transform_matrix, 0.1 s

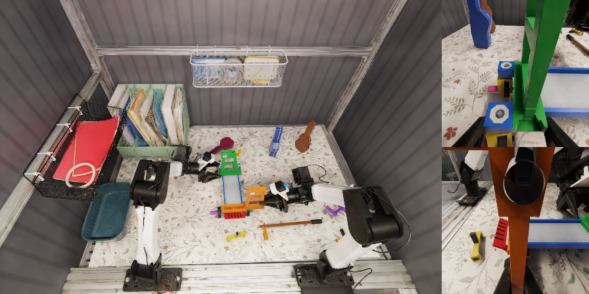R 245 -106 106, -6 97 -23, 100 6 -2, 10. L 425 70 56, 5 -96 -26, -100 -5 0, 58. Camera -107 67 894, 63 -1 -78, -2 -100 0
right matrix: 0.000 0.998 -0.064 0.245 0.229 0.062 0.971 -0.106 0.973 -0.015 -0.229 0.106; gripper: 0.010
left matrix: 0.017 -0.999 0.049 0.425 -0.263 -0.051 -0.963 0.070 0.965 0.004 -0.264 0.056; gripper: 0.058

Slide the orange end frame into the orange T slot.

right matrix: -0.008 0.999 -0.036 0.251 0.247 0.037 0.968 -0.103 0.969 -0.001 -0.247 0.107; gripper: 0.000
left matrix: 0.018 -0.998 0.055 0.426 -0.264 -0.058 -0.963 0.071 0.964 0.003 -0.264 0.056; gripper: 0.017
